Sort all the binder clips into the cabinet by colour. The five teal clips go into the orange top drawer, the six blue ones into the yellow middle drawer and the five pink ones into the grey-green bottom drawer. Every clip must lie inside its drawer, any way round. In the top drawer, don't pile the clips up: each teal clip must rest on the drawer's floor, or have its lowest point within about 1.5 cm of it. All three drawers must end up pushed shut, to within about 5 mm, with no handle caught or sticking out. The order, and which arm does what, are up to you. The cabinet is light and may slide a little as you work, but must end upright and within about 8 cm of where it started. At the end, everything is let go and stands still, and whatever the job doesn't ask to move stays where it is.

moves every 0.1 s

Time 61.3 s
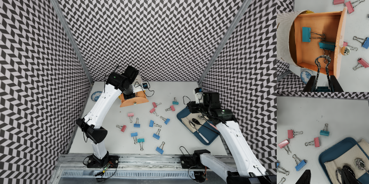C551 R588658352493571570600501510046 L488646365510589544526540412021

L487500540500493497490
L490512536498495499490
L493521530496497501490
L496516523497498500490
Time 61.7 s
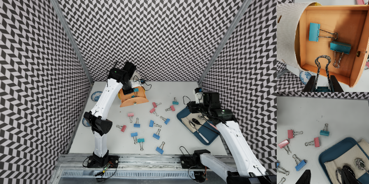C551 R588658352493571570600501510046 L485652375507592539531535412021

L498512520499499500490
L498507517
L498506516502499499490
L498507517502499499490
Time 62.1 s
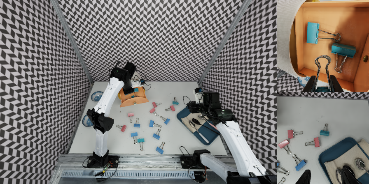C551 R588658352493571570600501510046 L485656377506593536530532410021

L499509517501498500490
L499509517
L499507516
L498502515503498499490
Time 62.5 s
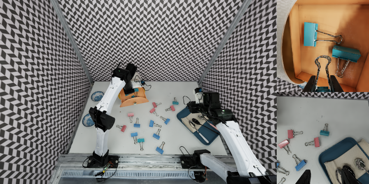C551 R588658352493571570600501510046 L485660379505594533530530409021

L498502515503498499490
L498503515503498499490
L498501514503499499490
L499497512504499498490
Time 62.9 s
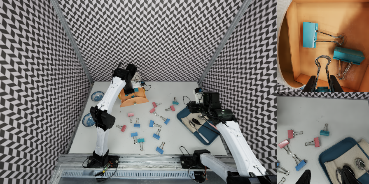C551 R588658352493571570600501510046 L485662380504595531530529409021

L499495512504499498490
L499495511505498498490
L499495511505498498490
L498495511505498499490
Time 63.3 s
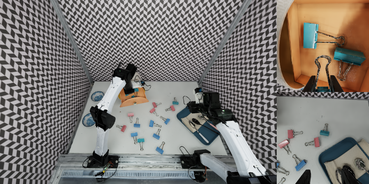C551 R588658352493571570600501510046 L485662380505595531530529409021

L498495510504498499490
L498495510504498499490
L498495510504498499490
L498495510504498499490
L498494510504498499490
L498495509504498499490
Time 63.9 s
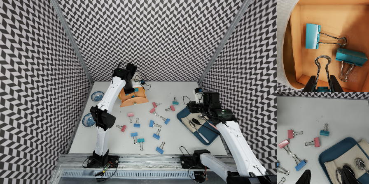C551 R588658352493571570600501510046 L485662381505594533530530409021

L498496507503499499490
L498498505
L499498505
L499498505
L499498504
L499498504
L499498504
L499498504
L499498504
L499498504
L499498504
L499498504
L499498504
L495506506504502500490
L492514508507505499490
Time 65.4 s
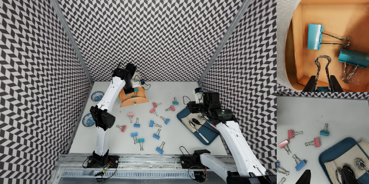C551 R588658352493571570600501510046 L484665382504595532529529409021

L489518508506504499490
L490506511509503497490
L496492514512502496490
L498490509510502496490
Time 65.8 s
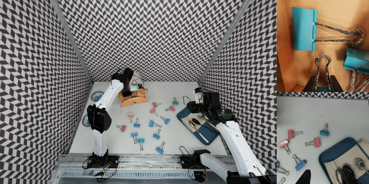C551 R588658352493571570600501510046 L480673384504595532527530409021

L500488505508501497514
L500488503506501497512
L500488501505501498510
L500489499504501498500
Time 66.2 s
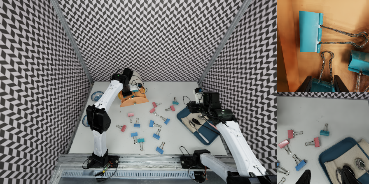C551 R588658352493571570600501510046 L480673385505593535527533409032

L499489498503500498500
L499489497503500498500
L504474494503500498500
L509459491503500498500
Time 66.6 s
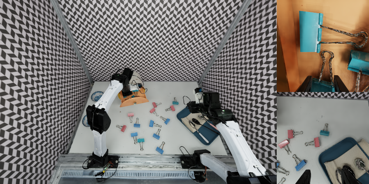C551 R588658352493571570600501510046 L480670385506593536527534410032

L510445484504497497500
L507447477503494496500
L496464461500488495500
L485472453499482493500
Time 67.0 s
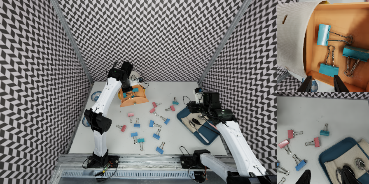C551 R588658352493571570600501510046 L483655381509591541533536413032

L484479447501478491500
L489479446504476489500
L496484462505481491500
L503496471505481491505
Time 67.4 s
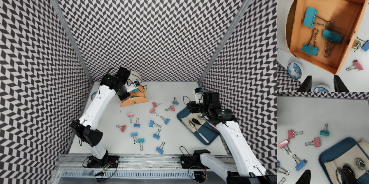C551 R588658352493571570600501510046 L479651364509590542551532420033

L507508475503479491505
L507515473501480493500
L509511472503480492500
L509509473504479491500
